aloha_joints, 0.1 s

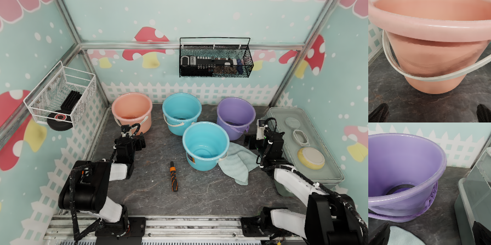R joints 1 69 30 18 4 -4, 378 -310 169, 93 -6 -36, -2 -99 12, 93. L joints -3 88 23 46 -10 -5, 398 315 107, 94 13 -31, 15 -99 3, 93. Camera -128 59 848, 64 -2 -77, 0 -100 2
[-0.053, 1.533, 0.403, 0.805, -0.175, -0.084, 1.00, 0.017, 1.208, 0.518, 0.311, 0.072, -0.072, 1.00]

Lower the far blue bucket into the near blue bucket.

[-0.094, 1.470, 0.430, 0.686, -0.221, -0.109, 1.00, 0.023, 1.179, 0.536, 0.244, 0.058, -0.043, 1.00]
